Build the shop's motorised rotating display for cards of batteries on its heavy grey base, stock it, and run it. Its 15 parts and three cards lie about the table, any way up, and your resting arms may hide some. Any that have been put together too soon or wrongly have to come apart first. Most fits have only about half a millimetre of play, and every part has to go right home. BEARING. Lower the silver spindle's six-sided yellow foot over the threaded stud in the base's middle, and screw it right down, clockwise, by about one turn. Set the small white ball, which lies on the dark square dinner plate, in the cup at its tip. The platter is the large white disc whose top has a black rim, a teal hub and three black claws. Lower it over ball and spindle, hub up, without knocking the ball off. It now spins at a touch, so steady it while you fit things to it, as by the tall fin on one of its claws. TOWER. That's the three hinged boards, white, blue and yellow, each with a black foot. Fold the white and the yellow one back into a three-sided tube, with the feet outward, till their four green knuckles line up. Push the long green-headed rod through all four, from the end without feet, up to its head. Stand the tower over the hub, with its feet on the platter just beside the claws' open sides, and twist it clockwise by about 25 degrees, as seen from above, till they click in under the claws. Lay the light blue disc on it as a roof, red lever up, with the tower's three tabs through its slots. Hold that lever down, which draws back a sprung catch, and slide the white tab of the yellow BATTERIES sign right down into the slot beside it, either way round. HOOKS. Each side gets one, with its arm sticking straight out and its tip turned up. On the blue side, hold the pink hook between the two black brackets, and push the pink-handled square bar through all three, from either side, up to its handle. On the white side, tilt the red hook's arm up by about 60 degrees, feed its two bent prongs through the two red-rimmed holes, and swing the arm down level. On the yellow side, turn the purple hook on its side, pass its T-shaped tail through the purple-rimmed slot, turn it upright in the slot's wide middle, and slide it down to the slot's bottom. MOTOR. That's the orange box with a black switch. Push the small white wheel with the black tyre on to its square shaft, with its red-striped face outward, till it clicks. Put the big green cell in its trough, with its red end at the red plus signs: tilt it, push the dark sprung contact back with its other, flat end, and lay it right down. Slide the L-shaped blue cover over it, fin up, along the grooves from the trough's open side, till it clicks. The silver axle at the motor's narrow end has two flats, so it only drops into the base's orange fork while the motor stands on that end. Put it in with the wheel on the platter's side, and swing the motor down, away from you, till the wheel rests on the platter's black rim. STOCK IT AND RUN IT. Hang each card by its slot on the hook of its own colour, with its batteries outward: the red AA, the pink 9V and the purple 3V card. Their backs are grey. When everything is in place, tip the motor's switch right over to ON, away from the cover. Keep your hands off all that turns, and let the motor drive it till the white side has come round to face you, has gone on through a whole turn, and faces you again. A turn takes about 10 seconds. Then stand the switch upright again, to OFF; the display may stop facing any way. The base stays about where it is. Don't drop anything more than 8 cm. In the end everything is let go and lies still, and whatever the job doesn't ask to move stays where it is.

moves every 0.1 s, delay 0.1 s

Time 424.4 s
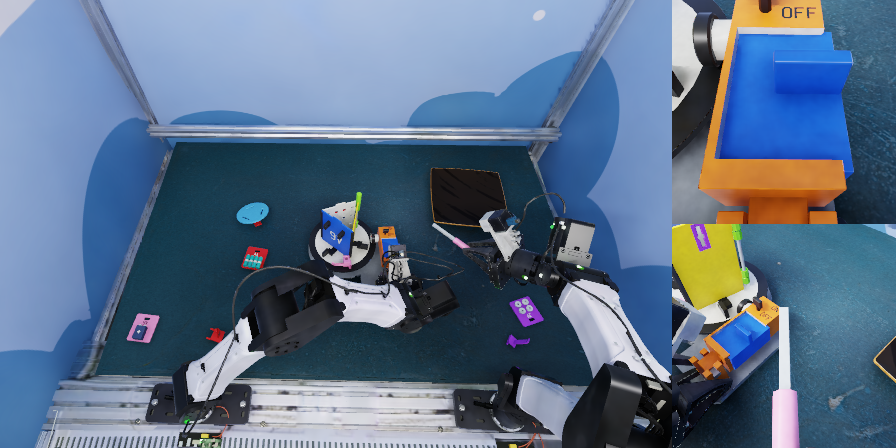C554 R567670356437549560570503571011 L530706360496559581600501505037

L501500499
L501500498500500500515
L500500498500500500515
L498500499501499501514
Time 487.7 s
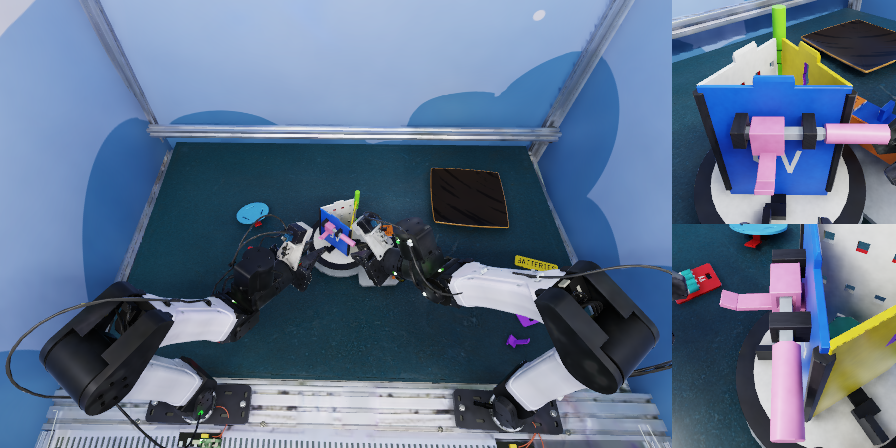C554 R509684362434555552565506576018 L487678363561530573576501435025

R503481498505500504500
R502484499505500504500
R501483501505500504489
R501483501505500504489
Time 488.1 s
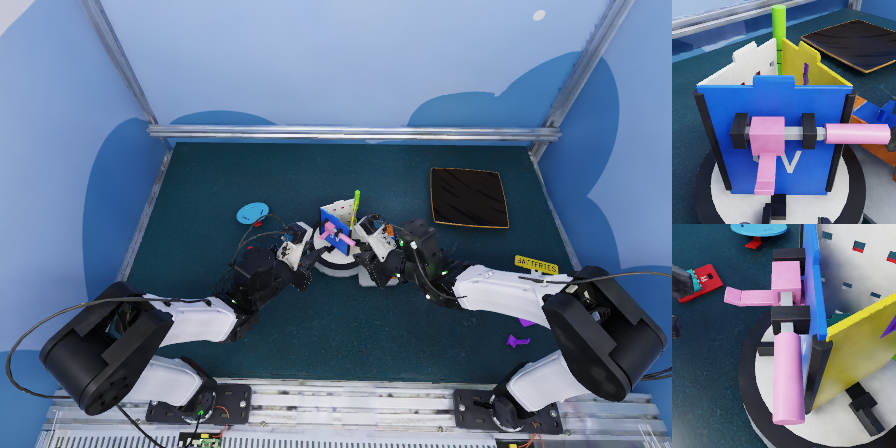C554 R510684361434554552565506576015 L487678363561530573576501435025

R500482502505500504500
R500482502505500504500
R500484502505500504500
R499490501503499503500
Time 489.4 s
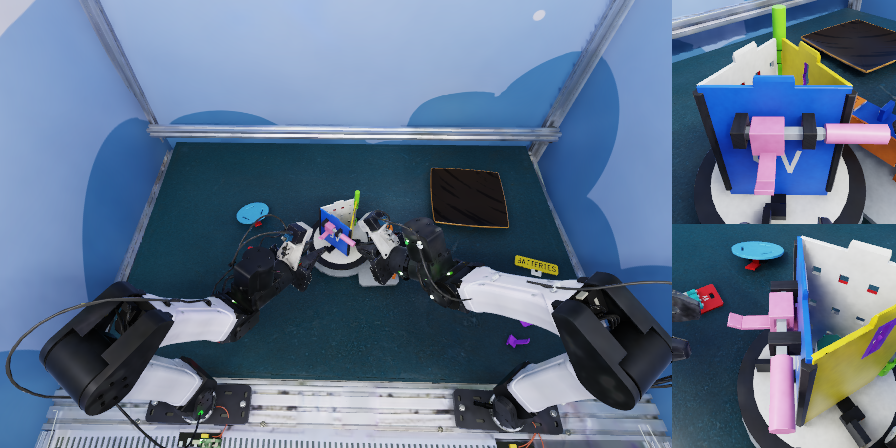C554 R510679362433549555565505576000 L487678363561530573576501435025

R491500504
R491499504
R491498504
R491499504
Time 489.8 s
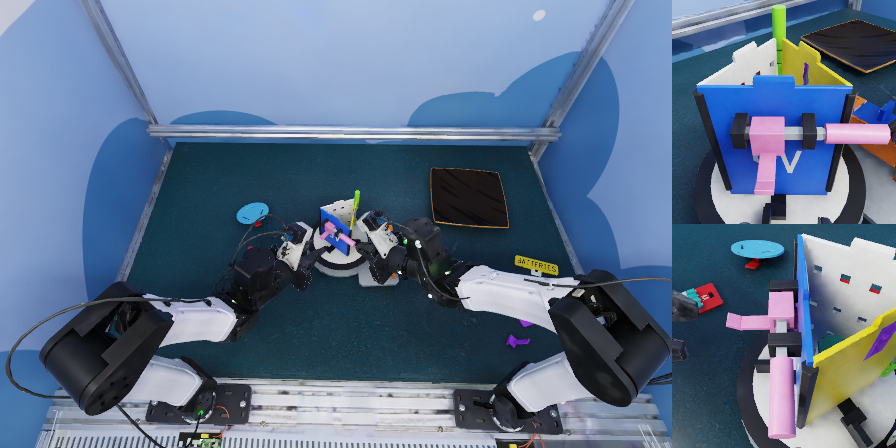C554 R510679362433550555565505576000 L487678363561530573576501435025

R491499505
R491499504
R492499503
R493499503
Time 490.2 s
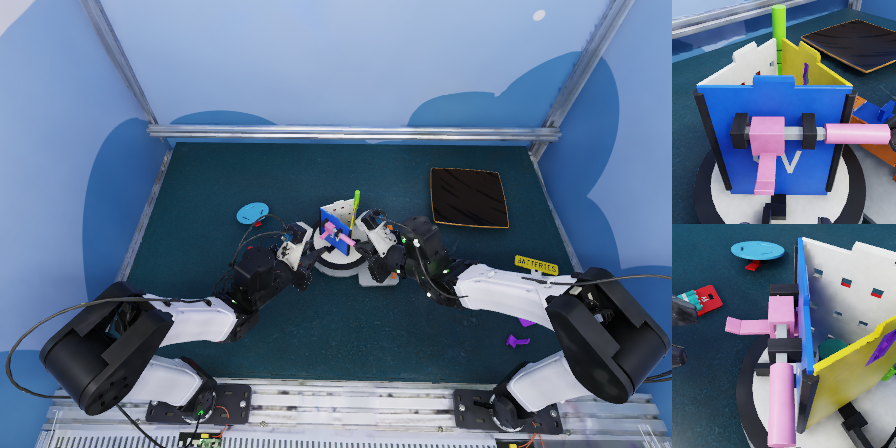C554 R509679363433550555565505576000 L487678363561530573576501435025

R493499503
R494499503
R495499502
R497500501
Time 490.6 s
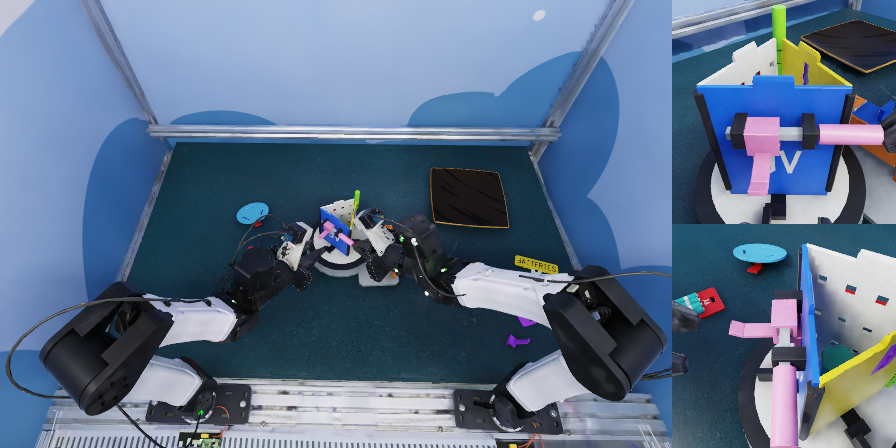C554 R508679363432549554565505576000 L487678363561530573576501435025

hold
hold
hold
hold
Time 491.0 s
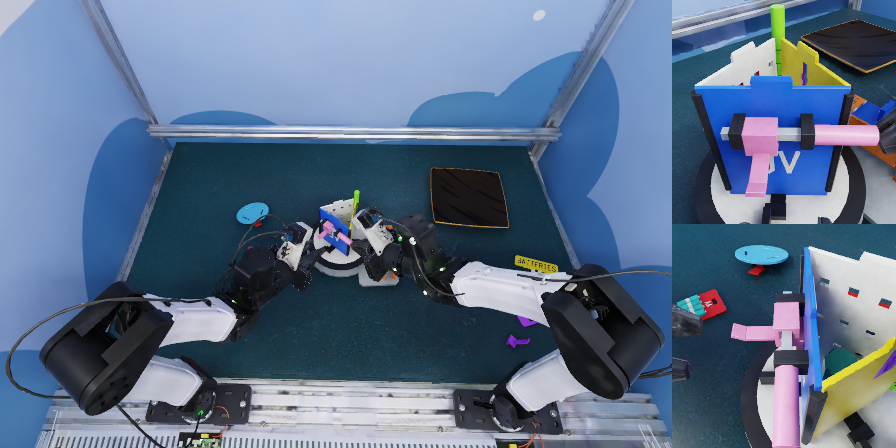C554 R507679363432549554565505576000 L487678363561530573576501435025

hold
R503500500 L495501498498500501500
R505500501 L491502496496499502500
R509499496501501500500 L475506490489497504500
R513498491 L463512484482496507500
R518492478504501503500 L448522477473494511505
R521485467507502506500 L441534470465494514505
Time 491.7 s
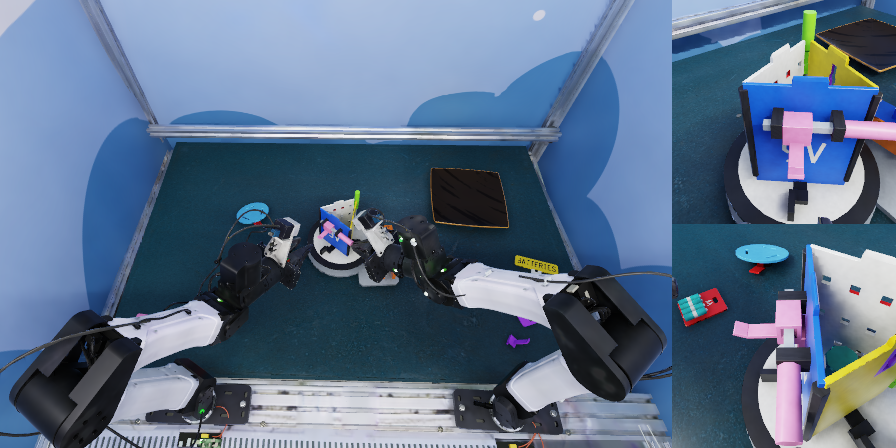C554 R508679362432549554565505576000 L478675363557534575580499440026

R511488468512504511500 L437542464459494515505
R497491474517505516500 L436547458455496516500
R480505494517506517500 L437549452453497515500
R470511512517508517500 L439545447453498514500
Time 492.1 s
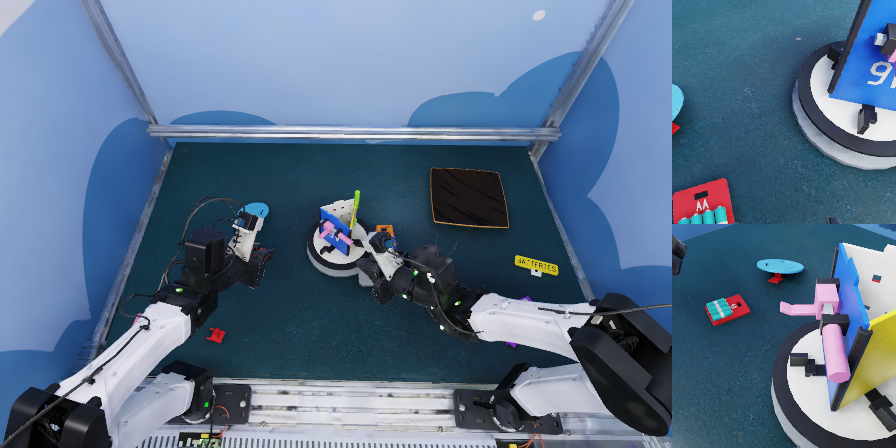C554 R509679351428539558564503577000 L456679361541561568588494453032

R472502522516508516500 L442541445454499512505
R479486522515507516500 L444536444456500511505
R488465519514506516500 L445531444457500510505
R495466513511504513500 L445526445458499509500
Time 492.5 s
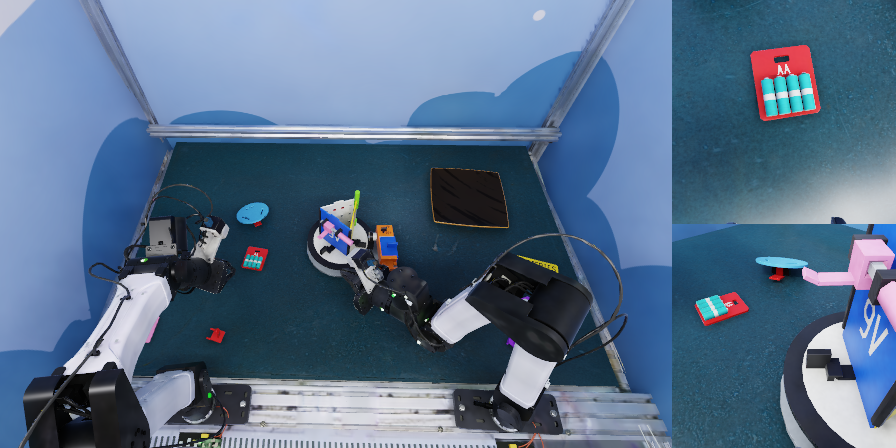C554 R500689354429529564567501574000 L432689352524588542594490466037

R501479505506503507500 L443523447459499510500
R503491502503502503500 L442520448459498511500
R504496501502502502500 L442518448460498511500
R503497500 L442515449459497511500
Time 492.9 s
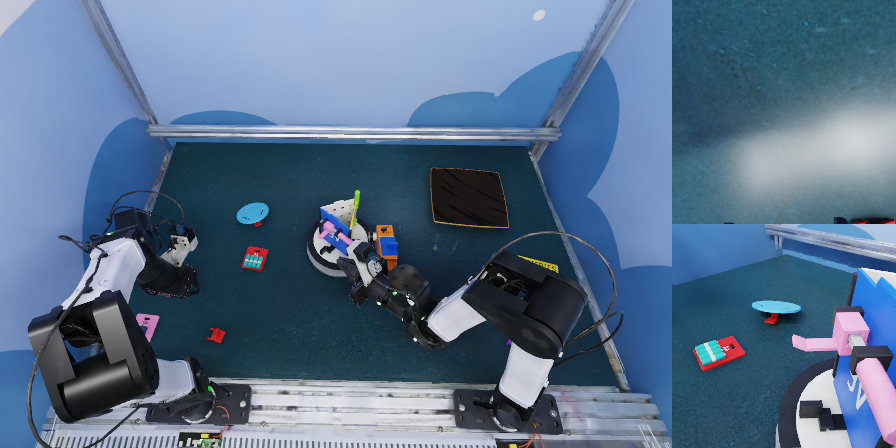C554 R499683356428519567568501573000 L411696344511599511597491478039

R503499500 L445513451461497510500
R503502499 L449510453463497509500
R503505498 L464505459470499506500
R503506498 L477501465475500504500
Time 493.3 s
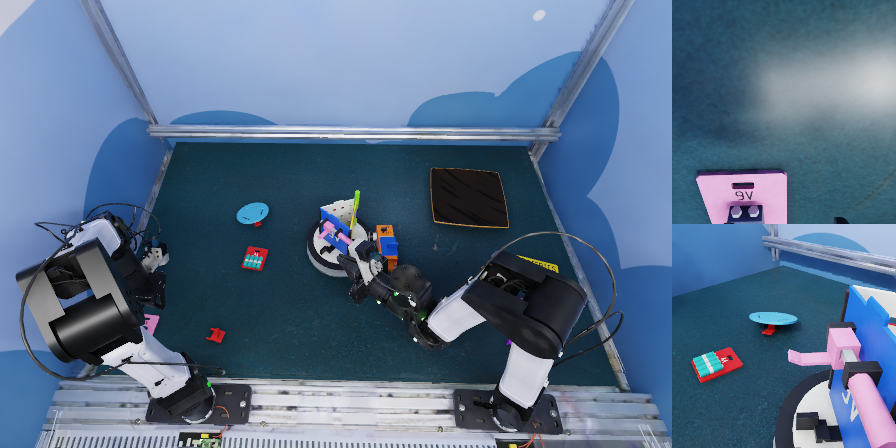C554 R499681357429516568569501572000 L391702336500598481599498488039

R502504499 L492497472482502501500
R501502499 L501496477486502499500
L506496479488502497500
L508496481490501496500
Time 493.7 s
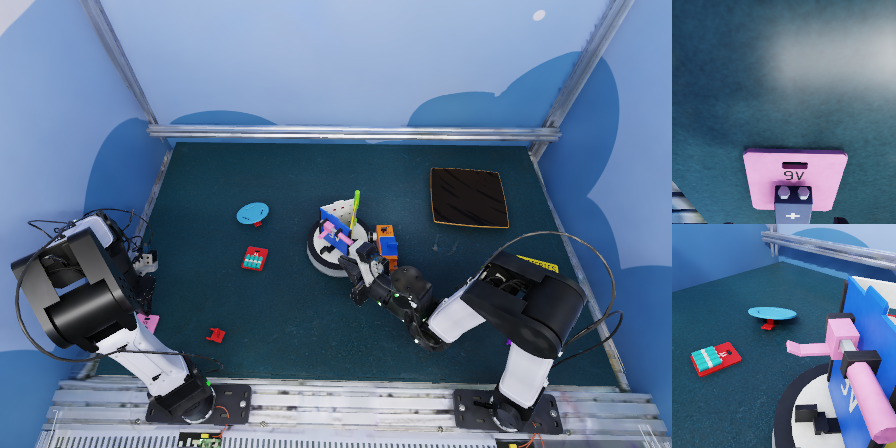C554 R500682356429517568569501572000 L385703333494596472599503488039

L508496482490501496500
L509497482490501496500
L508497484491501496500
L507498487493501496500
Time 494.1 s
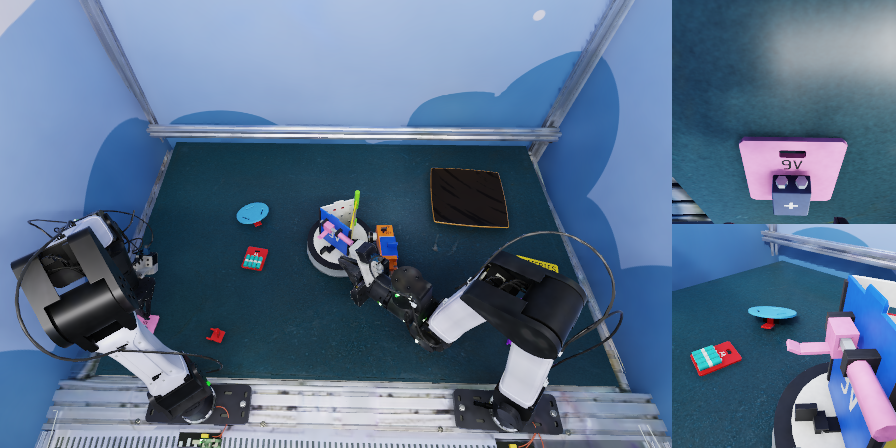C554 R500682356429517568569501572000 L385702331494595468599502488039

L505498492496501497500
L503498496
L502499498
hold
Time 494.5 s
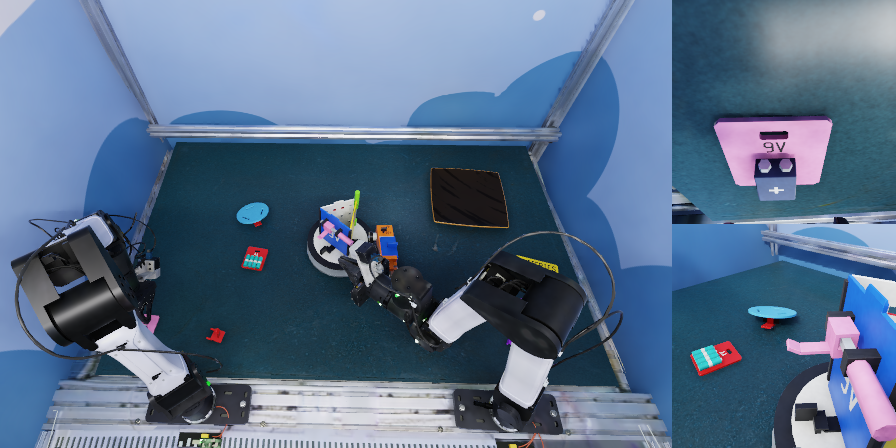C554 R500682356429517568569501572000 L387702328497593463599498487039

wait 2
L499503500
L498505500
L497510498501500501500
L497514496
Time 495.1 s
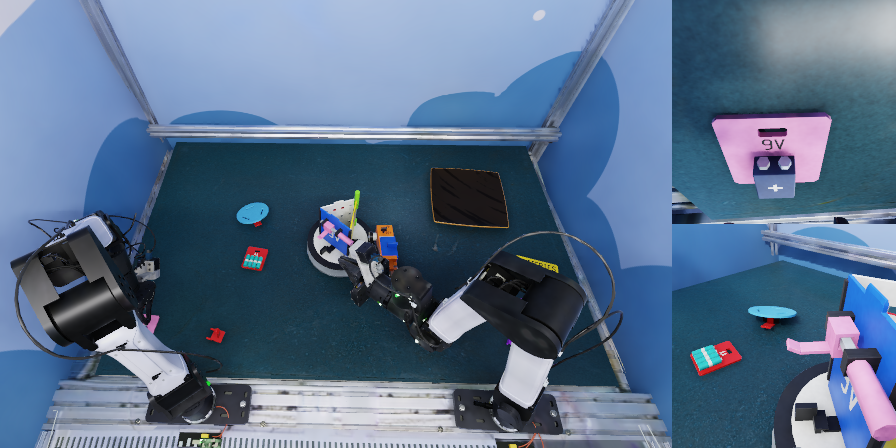C554 R500682356429517568569501572000 L387702328497593463599498487039

L498517495
L498515497
L497514499
L497513499
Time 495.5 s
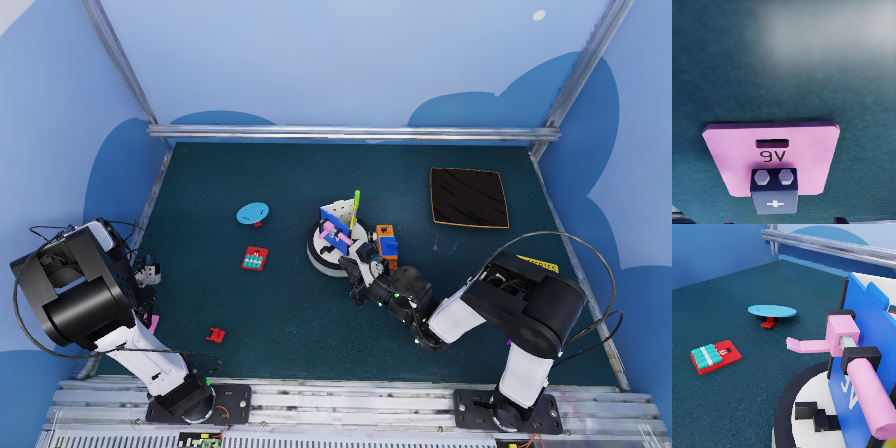C554 R500682356429518568569501572000 L386705326497593463599498487039

L498514498
L498512498
L499511499
L499510499
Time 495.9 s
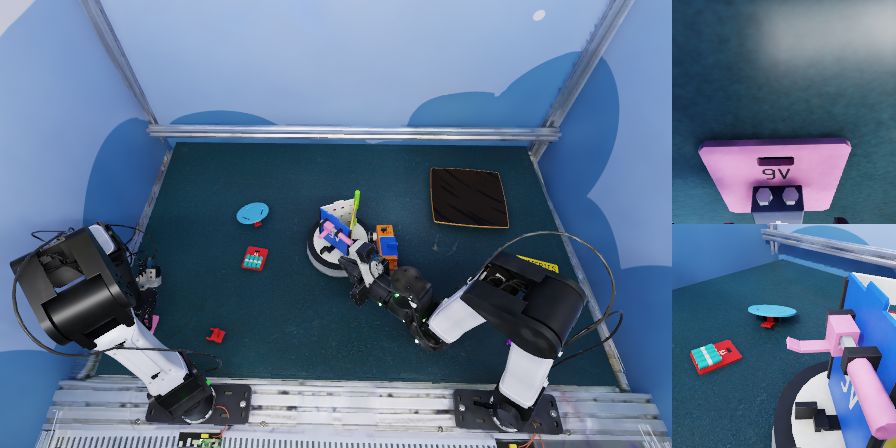C554 R500682356429518568569501572000 L386707326497593463599498487039

L499508499
L499507499
L499506499
L500506499
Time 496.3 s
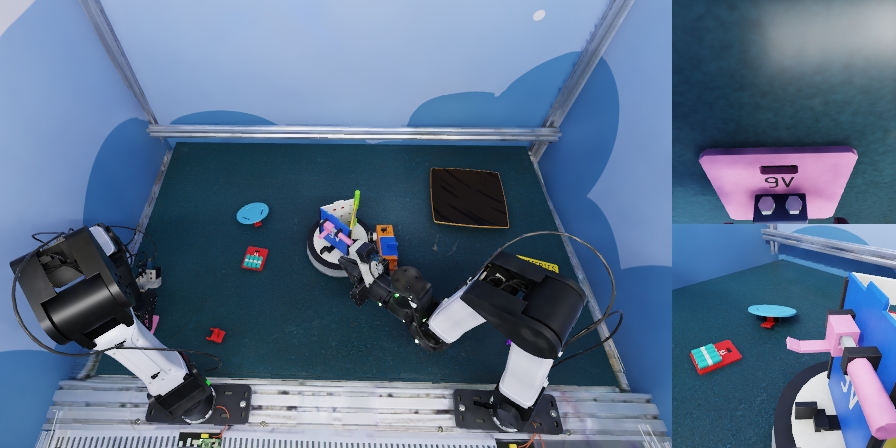C554 R500682356429518568569501572000 L386708326496593464599499487039

L500506499
L501506499
L500504499
L500503500
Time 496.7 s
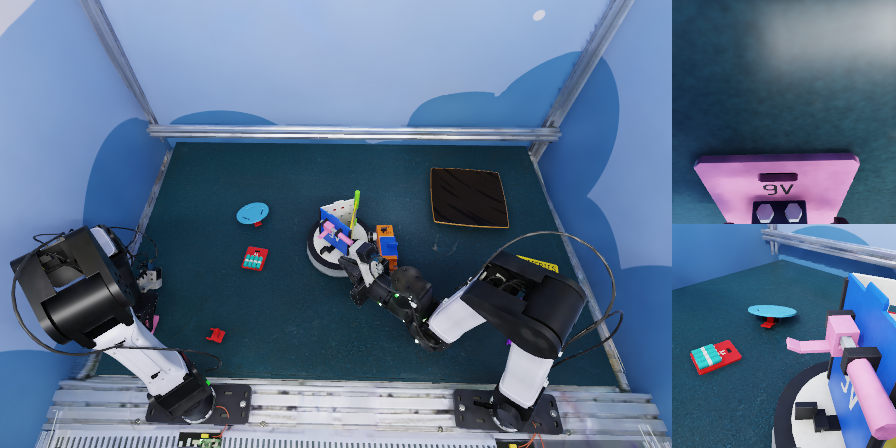C554 R500682356429517568569501572000 L386709325496593463599499486039

hold
hold
L500500500499500501492
L500499500499500501492
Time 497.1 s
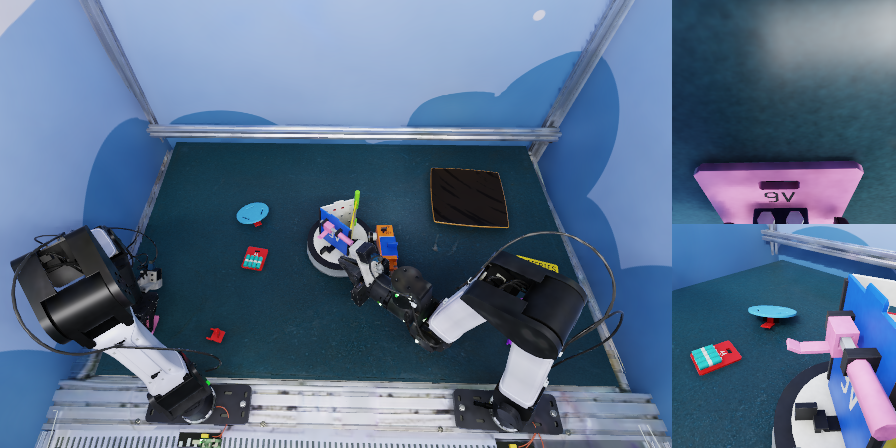C554 R500682356429517568569501572000 L385709326496593464599499486037

L501499500499500501474
L501499500500499500478
L501499500500499500488
L501499500500499500489
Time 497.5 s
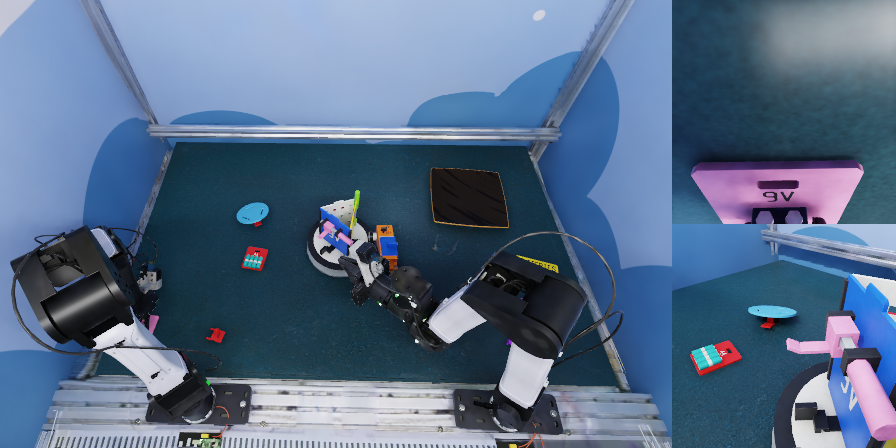C554 R500682356429517568569501572000 L385709325495593463599500486021

L501499500500499500489
L501499500500499500489
hold
hold
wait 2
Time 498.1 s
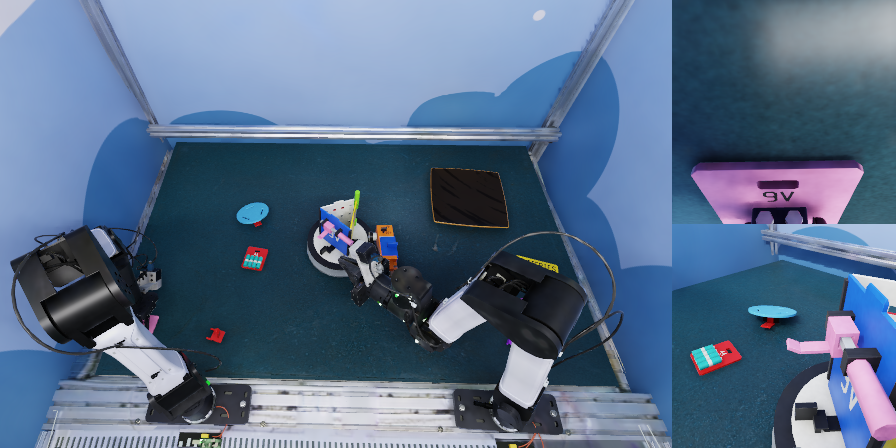C554 R500682356429517568569501572000 L385709325495593463599500487021

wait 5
L500496500
L500492501
L500485501
L498478502
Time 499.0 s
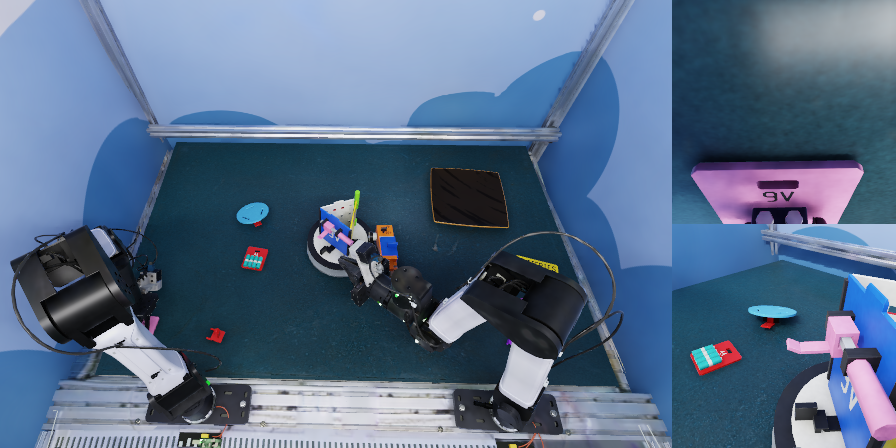C554 R500682356429517568569501572000 L386709324496592462599499487021

L498477503
L498478503
L499486501
L500491501
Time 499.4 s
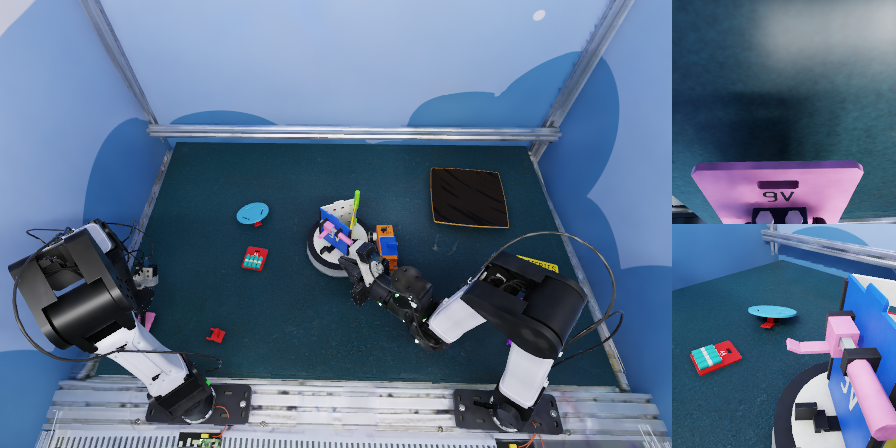C554 R500682356429517568569501572000 L385704325496592462599499487021

L499494501
L499494502
L498495503
L498495503
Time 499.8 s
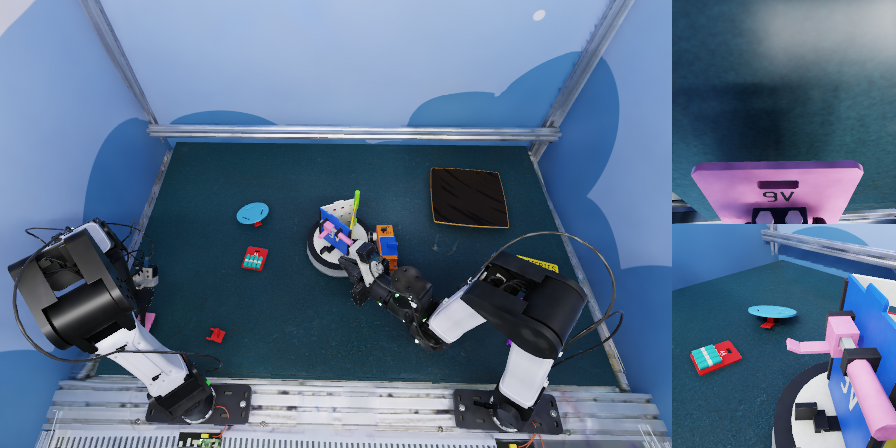C554 R500682356429517568569501572000 L386703324497592461599498487021

L498495503
L498497503
L499499502
hold
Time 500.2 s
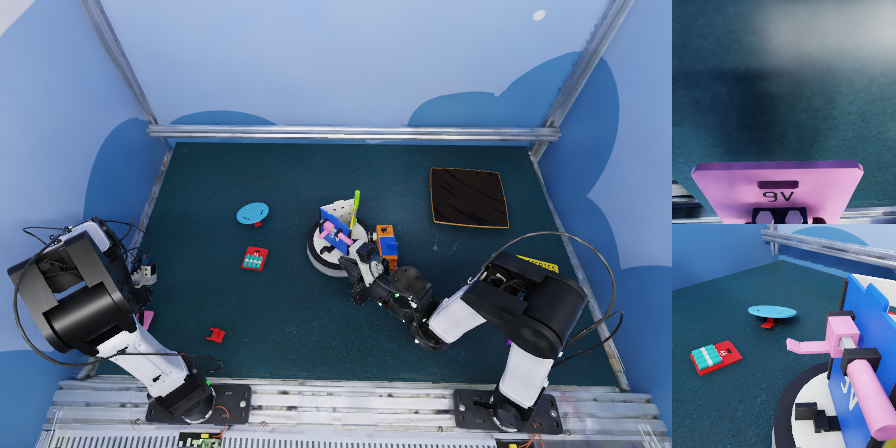C554 R500682356429517568569501572000 L385702325496593463599500487021

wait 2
L507499504502502499490
L514498507504504498490
L532496514510507496490
L548495518514508493490
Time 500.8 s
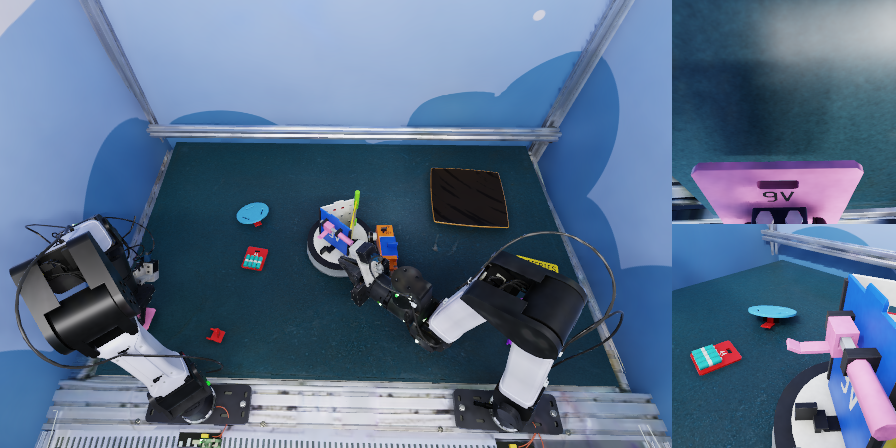C554 R500682356429517568569501572000 L387701327494594466599500484021

L563494523518509491490
L568494529521509489490
L571494531523508488490
L572495533524508487490
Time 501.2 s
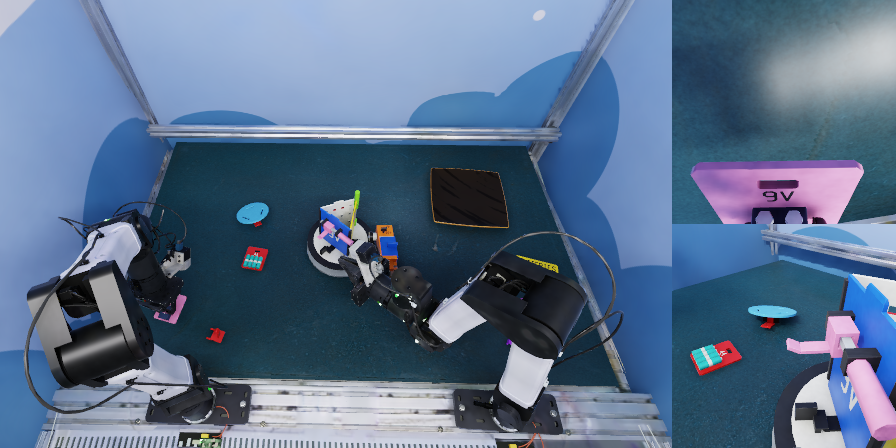C554 R500682356429517568569501572000 L407697334498599483595497469021

L573494534524507487490
L572493536524507486490
L572493538524506486490
L571492540525505486490
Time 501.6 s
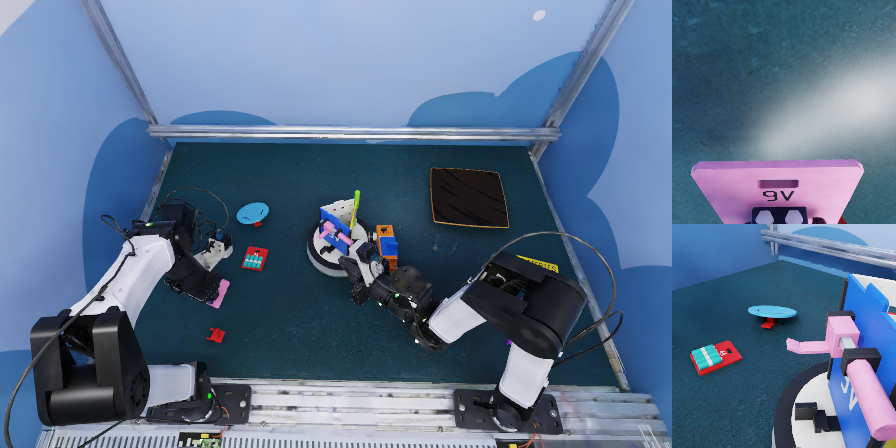C554 R500682356429517568569501572000 L431693341509599505588495454021

L572490541525506486490
L572488542526506485490
L573486545527506485490
L573484546528506485490
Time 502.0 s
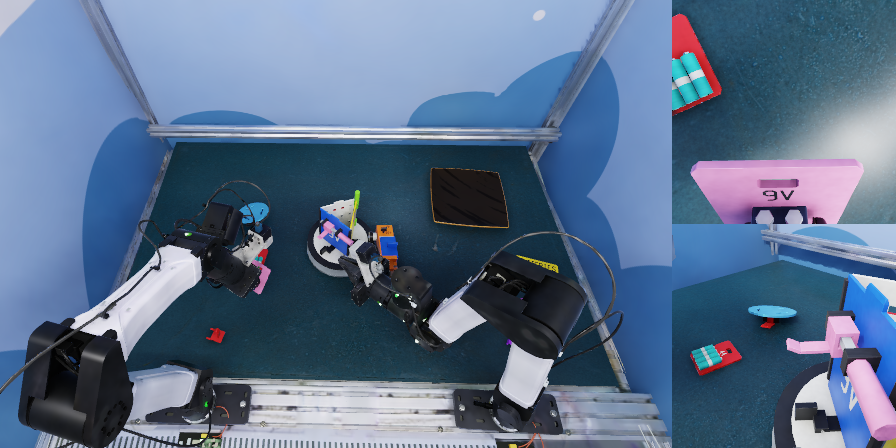C554 R500682356429517568569501572000 L454690348523595523581495441021

L569484545527505485490
L562485545525504487490
L545489538520502489490
L532489532517500492490
